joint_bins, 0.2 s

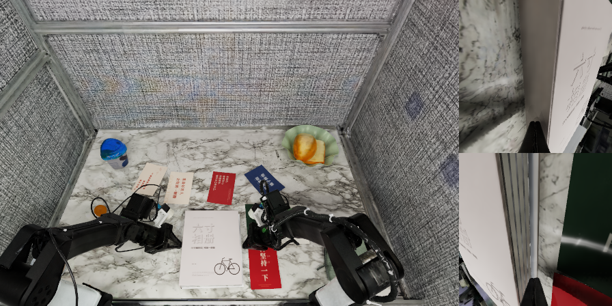R joints 25 89 36 -21 -37 28, 200 -105 25, -5 62 -78, 1 -78 -62, 0. L joints -20 85 30 -17 41 -29, 200 115 34, 1 -70 -71, 2 -71 70, 0. Camera -124 -53 888, 64 0 -77, 0 -100 0

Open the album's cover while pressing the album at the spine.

144 132 146 105 157 138 0 128 128 128 128 128 128 0
